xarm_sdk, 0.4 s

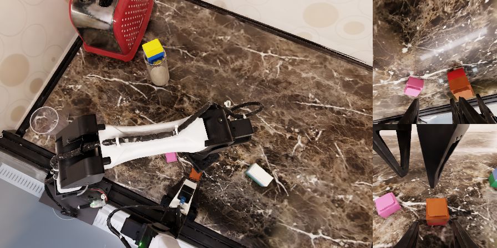R 139 -6 46, 91 -3 -41, -3 -100 1, 44. L 209 19 75, -18 9 -98, -43 -90 0, 50. Camera 130 -3 771, 23 11 -97, 41 -91 -1
right.set_servo_cartesian([139.2, -6.2, 45.9, 178.3, -65.8, 0.1])
right.set_gripper_position(396)
left.set_servo_cartesian([209.4, 18.8, 74.6, -180.0, 11.8, -25.7])
left.set_gripper_position(444)

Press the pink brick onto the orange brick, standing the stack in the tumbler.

right.set_servo_cartesian([184.6, -59.0, 116.5, 177.6, -58.1, -6.7])
right.set_gripper_position(403)
left.set_servo_cartesian([198.5, 75.4, 77.0, -180.3, 4.6, -52.1])
left.set_gripper_position(448)
